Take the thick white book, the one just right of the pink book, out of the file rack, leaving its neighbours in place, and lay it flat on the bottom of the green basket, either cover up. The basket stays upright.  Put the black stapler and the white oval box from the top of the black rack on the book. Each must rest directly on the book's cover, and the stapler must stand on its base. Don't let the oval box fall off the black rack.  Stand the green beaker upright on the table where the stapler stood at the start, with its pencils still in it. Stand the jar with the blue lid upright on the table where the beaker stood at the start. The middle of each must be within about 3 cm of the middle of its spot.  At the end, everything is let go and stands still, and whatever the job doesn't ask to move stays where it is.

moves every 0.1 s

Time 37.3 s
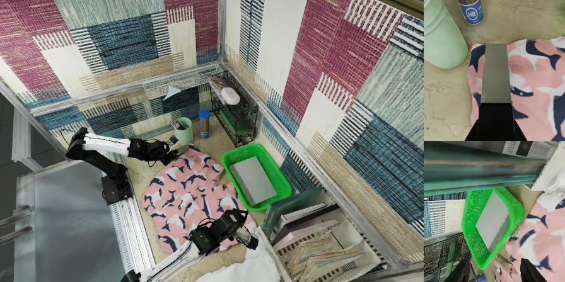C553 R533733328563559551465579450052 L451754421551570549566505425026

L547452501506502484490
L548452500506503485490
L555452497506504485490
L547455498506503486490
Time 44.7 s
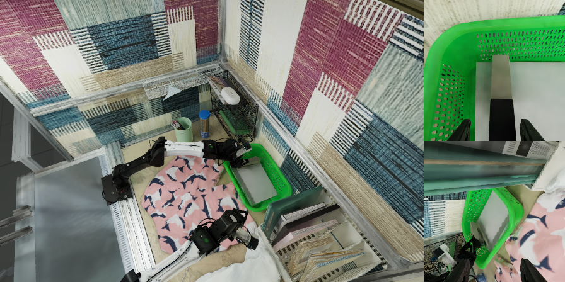C553 R533733328563559551465579451052 L544757418574563524531500405050

L492419498513502488506
L485425500519503492506
L480433501524504496500
L479436503527504498500
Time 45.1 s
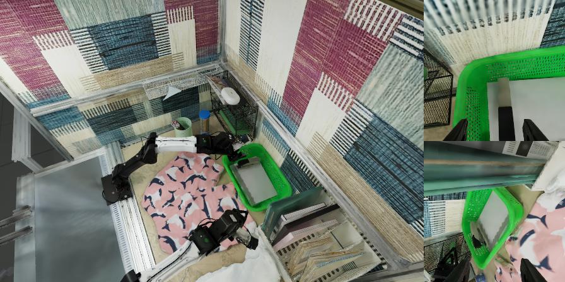C553 R533733328563559551465579451052 L540738417579554530527513405055

L479439505529505499500
L478442506530505500500
L477445507530504501500
L477444507530504501500
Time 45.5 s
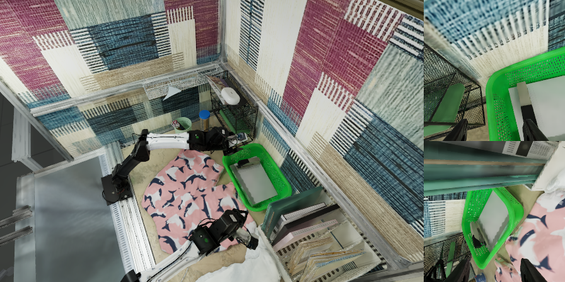C553 R533733328563559551465579451052 L535725419580546538521539410055

L477443508530504500500
L476444510530504501500
L476445513530502501500
L476446516530501501500
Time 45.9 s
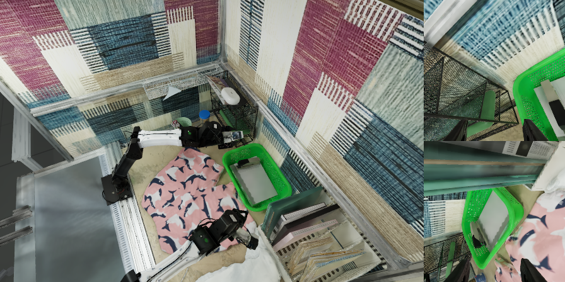C553 R533733328563559551465579451052 L529712422582536545514563424055

L476449518530500502500
L476451520530500503500
L476452525530499503500
L475453529530497503500
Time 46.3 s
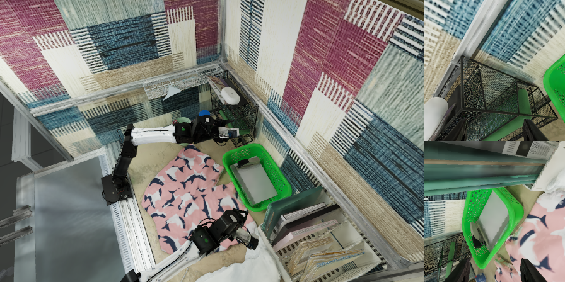C553 R533733328563559551465579451052 L524701427582526552509582444055

L474453530530497502500
L475453529530497502500
L475453528530497502500
L475451527530497502500
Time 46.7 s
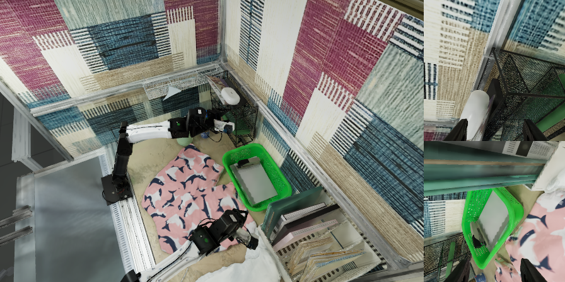C553 R533733328563559551465579451052 L519693435580516558505594466055

L480461518521498500500
L486471508513499499500
L491480501507500498500
L494486498504500498500
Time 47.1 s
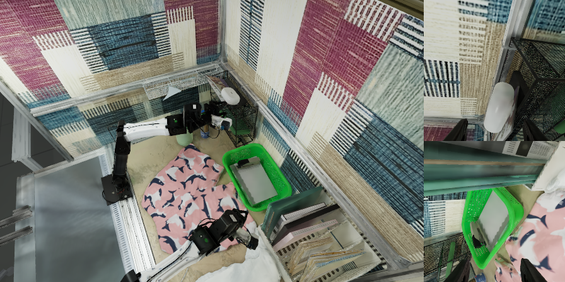C553 R533733328563559551465579451052 L515686440579508561503599483055

L494488498502500497500
L494489498501500497500
L494489499500500497500
L495490499500500497500
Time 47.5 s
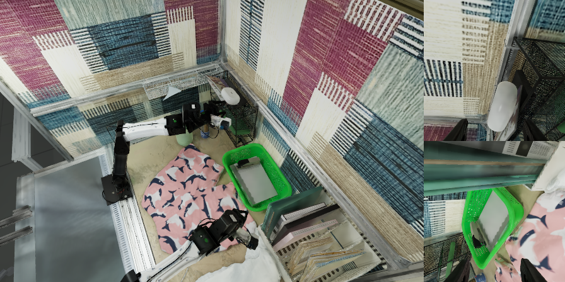C553 R533733328563559551465579451052 L514684440579506561504599485055

L497493499
L499497499
L501502500
L501505501
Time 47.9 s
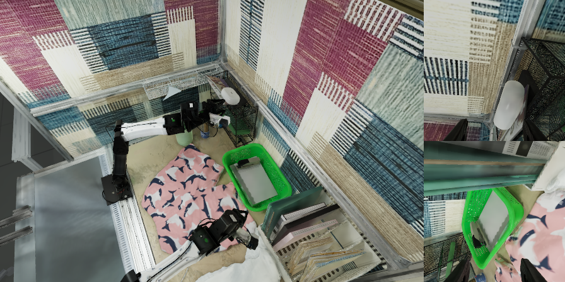C553 R533733328563559551465579451052 L514682440579504561506599485055

L501505501
L501504500
L501502500
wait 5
L512503510500502500500
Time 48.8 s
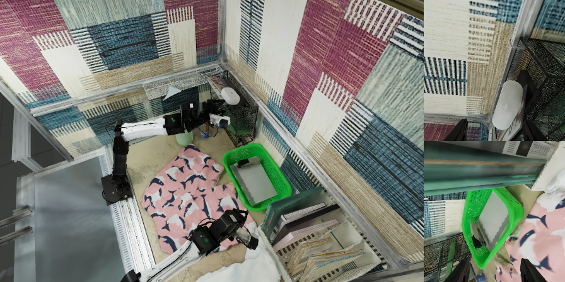C553 R533733328563559551465579451052 L514683440579505561506599485055

L523504520500505500500
L523504519500505500500
L528511521500507502500
L529515517500509503500
